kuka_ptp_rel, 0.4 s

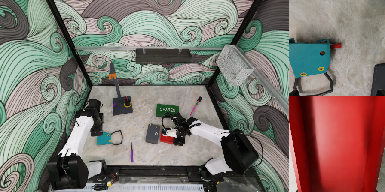R joints 32 86 45 -44 -6 -46, 203 -159 27, 4 13 -99, 98 -21 1, 66. L joints 5 72 59 -65 -7 -95, 240 341 139, 21 14 -97, 96 15 23, 92. Camera -123 49 879, 64 1 -77, 0 -100 0

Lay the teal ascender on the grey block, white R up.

R: GRIP(61.6)
L: PTP_REL {A1 3.89, A2 -0.11, A3 -2.50, A4 0.82, A5 2.31, A6 1.08}
L: GRIP(92.8)
